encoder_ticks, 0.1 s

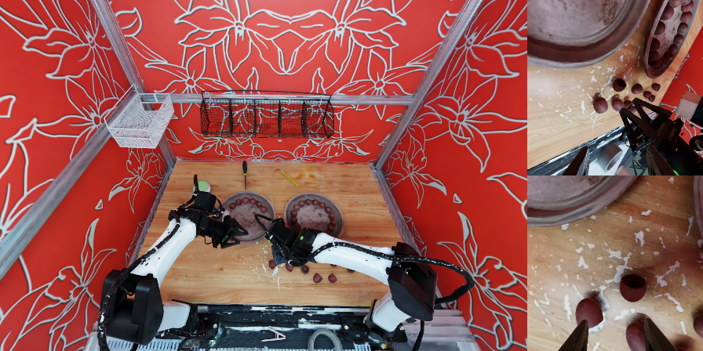R joints 57 97 66 -40 10 39, 222 -9 71, 31 17 -94, 29 -95 -8, 43. L joints -9 79 56 -50 44 -40, 249 140 143, 9 -73 -68, 36 -62 70, 48. Camera -92 60 861, 66 0 -75, 1 -100 1
2701,3150,2799,1594,2158,2495,43,1946,2947,2680,1482,2548,1595,48

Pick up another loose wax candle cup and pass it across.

2762,3096,2724,1711,2218,2477,44,1946,2947,2680,1482,2548,1595,47
